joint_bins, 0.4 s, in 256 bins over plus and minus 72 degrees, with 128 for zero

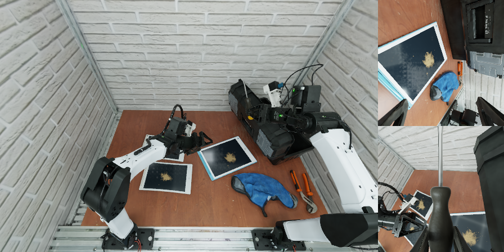R joints 4 84 94 -47 -32 9, 394 -187 350, 64 57 -51, 38 -82 -44, 30. L joints -28 100 68 -10 38 -49, 352 -9 166, 22 -82 -52, -8 -55 83, 88. Camera -53 65 800, 64 0 -77, 1 -100 1

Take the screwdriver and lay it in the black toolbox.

100 149 162 106 120 105 51 111 158 177 66 98 137 251
